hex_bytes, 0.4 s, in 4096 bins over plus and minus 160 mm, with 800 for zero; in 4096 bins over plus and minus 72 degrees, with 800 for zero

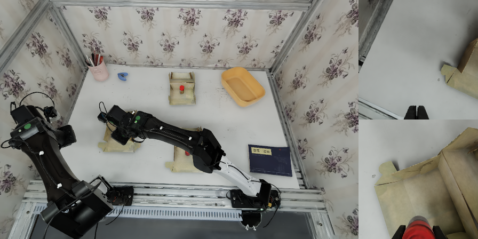R -262 742 368, -55 81 23, 40 1 92, 24. L -421 655 300, -16 92 37, 91 0 40, 0. Camera 832, 1 86 51, 100 -1 0

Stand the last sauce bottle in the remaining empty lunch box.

8097FC8037FF8047FEC4D800800800800800800FFF
